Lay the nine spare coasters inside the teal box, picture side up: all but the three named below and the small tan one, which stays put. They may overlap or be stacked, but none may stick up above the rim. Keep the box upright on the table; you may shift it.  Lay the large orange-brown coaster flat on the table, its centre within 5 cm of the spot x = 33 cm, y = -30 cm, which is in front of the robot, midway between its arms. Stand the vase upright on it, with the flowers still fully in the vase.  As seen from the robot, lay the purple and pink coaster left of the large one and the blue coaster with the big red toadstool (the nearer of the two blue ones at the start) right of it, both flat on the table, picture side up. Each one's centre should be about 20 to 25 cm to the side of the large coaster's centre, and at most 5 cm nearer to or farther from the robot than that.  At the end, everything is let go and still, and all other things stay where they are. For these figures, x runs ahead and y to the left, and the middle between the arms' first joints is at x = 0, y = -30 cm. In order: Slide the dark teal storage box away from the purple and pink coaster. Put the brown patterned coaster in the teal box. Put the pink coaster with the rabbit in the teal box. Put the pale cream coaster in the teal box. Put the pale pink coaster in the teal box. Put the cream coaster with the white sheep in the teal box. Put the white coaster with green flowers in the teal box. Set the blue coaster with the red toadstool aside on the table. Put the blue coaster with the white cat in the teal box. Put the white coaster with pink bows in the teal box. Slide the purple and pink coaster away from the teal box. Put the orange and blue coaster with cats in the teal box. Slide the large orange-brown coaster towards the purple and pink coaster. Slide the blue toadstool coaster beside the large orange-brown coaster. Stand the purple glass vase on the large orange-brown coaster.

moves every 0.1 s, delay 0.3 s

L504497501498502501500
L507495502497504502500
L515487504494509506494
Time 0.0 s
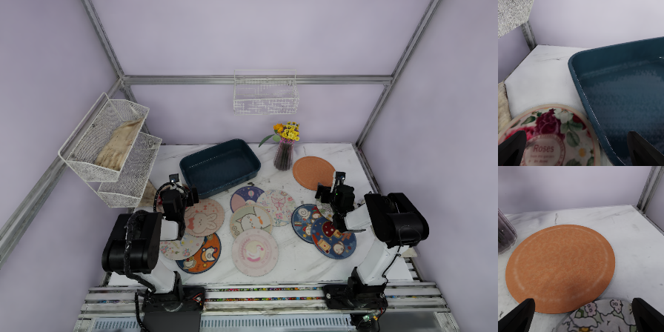C550 R592704388510539592599502489093 L432695380488536592599501513092

L523476509493513508494
L531471511491517510492
L534476509487519511495
L534488505483520513493
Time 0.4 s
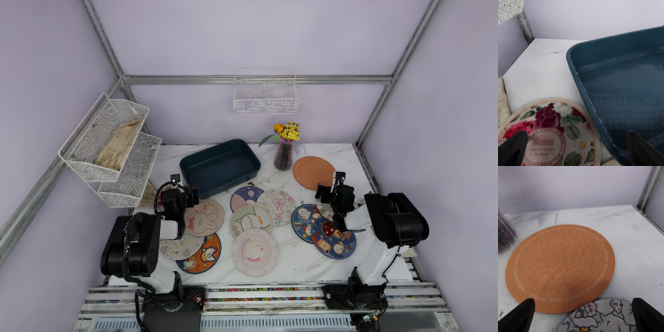C550 R592704388510539592599502489093 L433695380490542590599504510089

L534495502481520513495
L534498500481520513493
L533497499481520513495
L532500500481520513493
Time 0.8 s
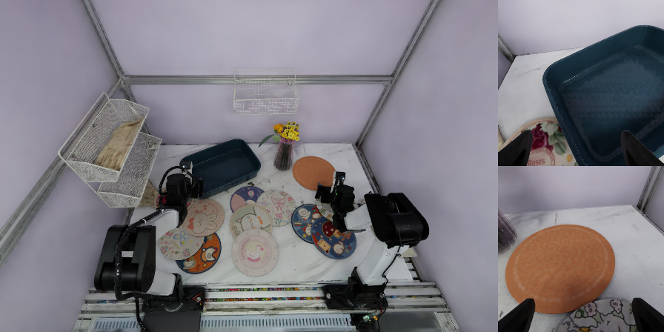C550 R592704388510539592599502489093 L444685385502550586598515489078

L532504500481520513495
L532510499480520513493
L532511497480521513495
L532510498481521513492
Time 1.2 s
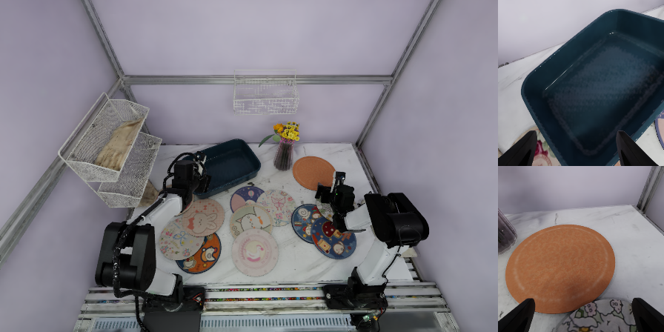C550 R592704388510539592599502489093 L454681388510563577592524469070

L531510498482521513495
L531512498482520512493
L531514497482520512495
L530516496482520512492
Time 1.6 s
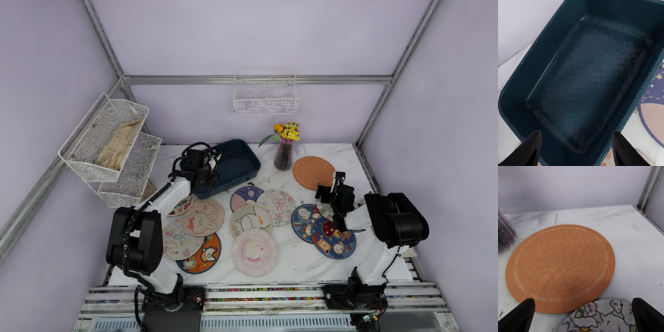C550 R592704388510539592599502489093 L464683390515576563581528448060

L527517495483519511495
L520514493486515509500
L515513492488512508495
L513511493489511506495
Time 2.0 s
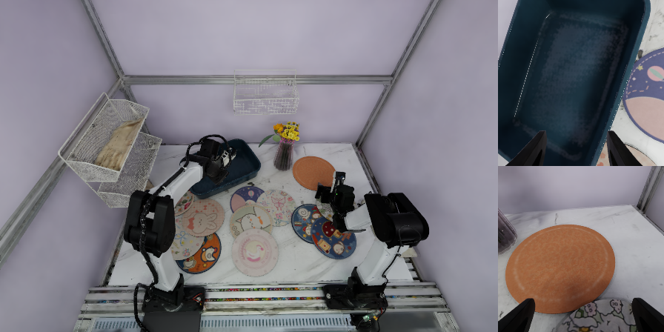C550 R592704388510539592599502489093 L474687393516586548566527430051

L512508496491510505500
L511508496492509505500
L510507495492508504500
L509506495494506503500
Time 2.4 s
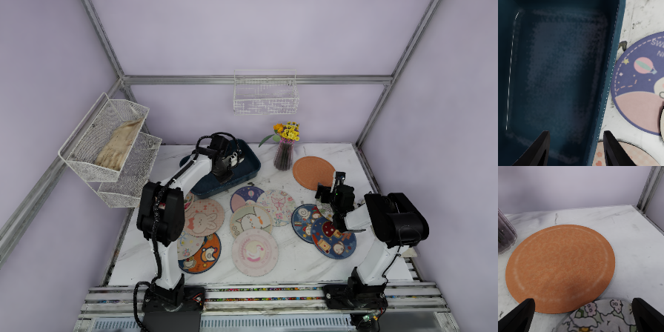C550 R592704388510539592599502489093 L479690393514591538557525421047

L508506496494506503500
L508506496494506503500
L509506498494506503500
L507505497495504502500
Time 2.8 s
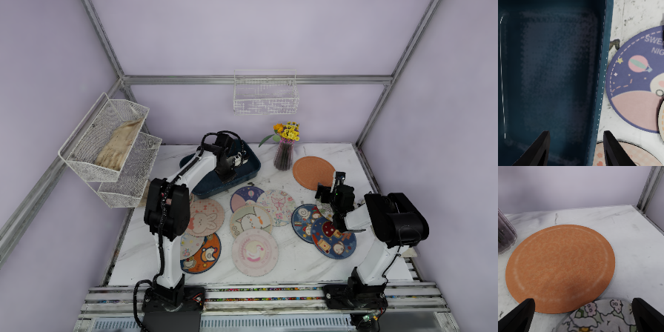C550 R592704388510539592599502489093 L481691392513593534552523418047

L505504495496503501500
L503502495497502501500
L503501497498502500500
L503501497
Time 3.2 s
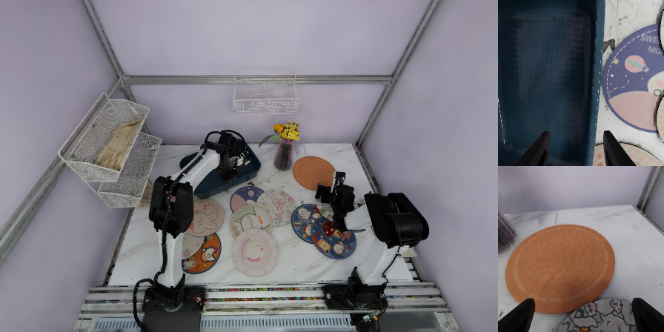C550 R592704388510539592599502489093 L482693393512595530548521415047

L503501497
L503501498
L503501499
L502501499
hold
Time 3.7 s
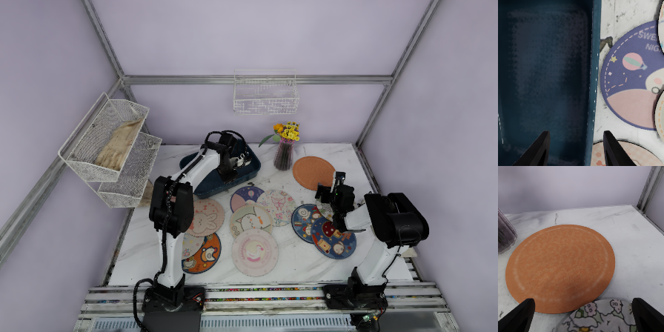C550 R592704388510539592599502489093 L483693392512595529547520414047

hold
hold
hold
L500504500
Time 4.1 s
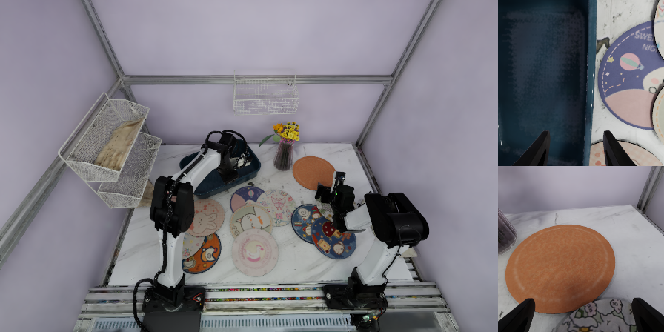C550 R592704388510539592599502489093 L483693392512595528547520414047

L500509500
L500519500
L500528500
L499533499499500501495
L500531501500500500495
L500521502501500500483
L500512502502500500486
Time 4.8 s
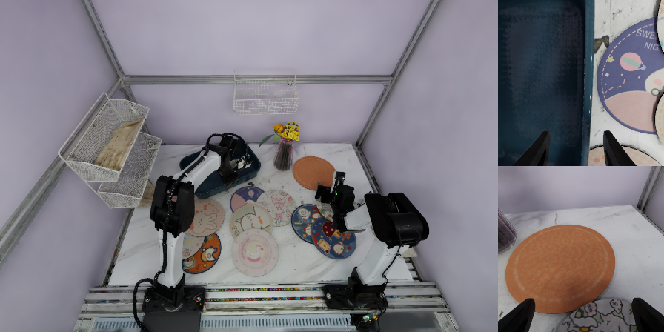C550 R592704388510539592599502489093 L483699391512596527547519414045

L500506503502500500478
L500505501501500500485
L499505500501500500492
L498505499
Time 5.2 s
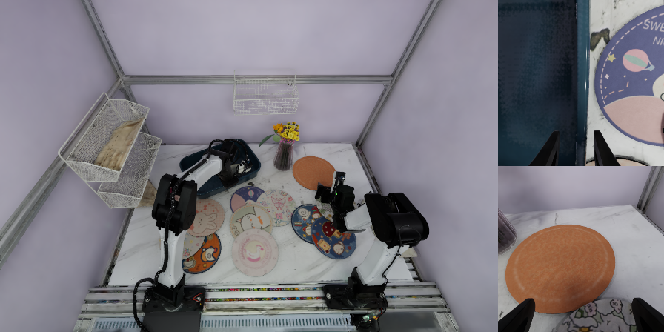C550 R592704388510539592599502489093 L483703392512595527546519413025

L498505499
L498503500
L499499501501499500492
L499498501501499500492
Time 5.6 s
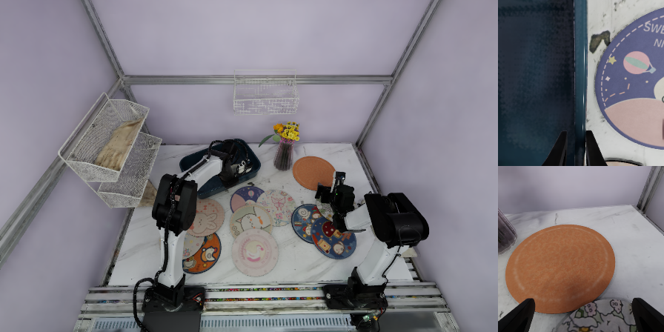C550 R592704388510539592599502489093 L483704391513595527546519413014

L498499500
L498499500
hold
L499498500500499501492
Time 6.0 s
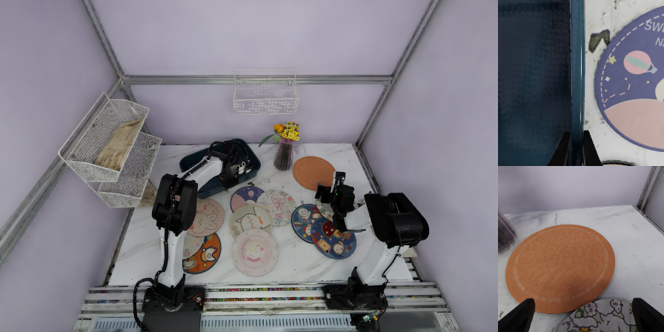C550 R592704388510539592599502489093 L484704392513595528546519413009

L499498500500500501492
L498493502500501501492
L498489504500503500492
L498488513500509500492
L499487521500515500492
L500489522501514500492
L501492523502515500492
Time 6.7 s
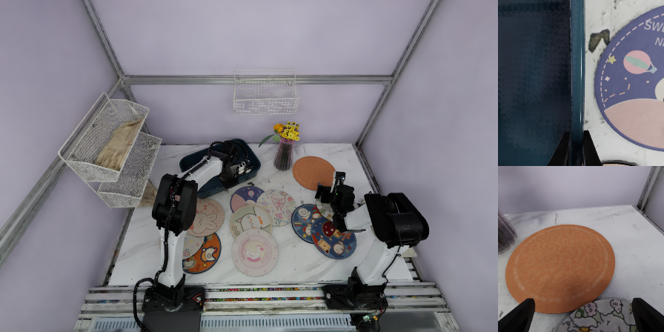C550 R592704388510539592599502489093 L483704391513596527545518412009

L503492520502515500492
L506492519502514499492
L508492514502515498492
L508492508502516498492
